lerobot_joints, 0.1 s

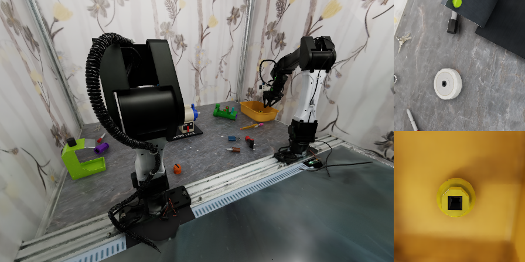R joints -30 101 76 -51 -7 -25, 342 -471 95, 27 -1 -96, -6 -100 -1, 38. L joints 2 60 50 -34 11 63, 314 280 197, 70 -17 -69, -68 -43 -59, 23. Camera -328 326 430, 80 -37 -48, -42 -91 0
{"right_j1.pos": -29.7, "right_j2.pos": 101.4, "right_j3.pos": 76.5, "right_j4.pos": -50.9, "right_j5.pos": -7.0, "right_j6.pos": -24.9, "right_grip.pos": 41, "left_j1.pos": 1.6, "left_j2.pos": 60.5, "left_j3.pos": 50.4, "left_j4.pos": -34.2, "left_j5.pos": 11.4, "left_j6.pos": 62.9, "left_grip.pos": 24}

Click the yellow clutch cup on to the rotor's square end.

{"right_j1.pos": -29.0, "right_j2.pos": 103.0, "right_j3.pos": 76.9, "right_j4.pos": -49.5, "right_j5.pos": -7.0, "right_j6.pos": -24.3, "right_grip.pos": 40, "left_j1.pos": 1.6, "left_j2.pos": 60.5, "left_j3.pos": 50.4, "left_j4.pos": -34.2, "left_j5.pos": 11.4, "left_j6.pos": 62.9, "left_grip.pos": 23}
